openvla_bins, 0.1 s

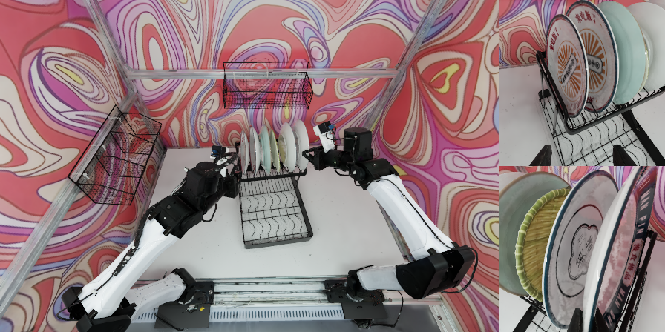R 203 -46 730, -61 -21 76, 78 -29 55, 5. L -54 24 654, 37 -38 85, 93 12 -35, 44. Camera 877, -1 -63 -77

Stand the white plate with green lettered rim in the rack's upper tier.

128 130 130 128 128 128 0 128 128 128 128 128 128 130
